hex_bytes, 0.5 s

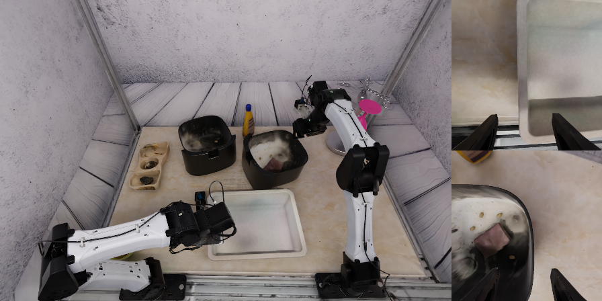R 282 705 681, -17 95 28, 95 8 31, 54. L -80 740 303, 9 92 37, 99 -11 4, 57. Camera 880, -2 76 65, 100 3 0

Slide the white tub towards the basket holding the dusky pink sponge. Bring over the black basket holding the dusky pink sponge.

82485494D7F38817F161B7C988291F79481E7D555D
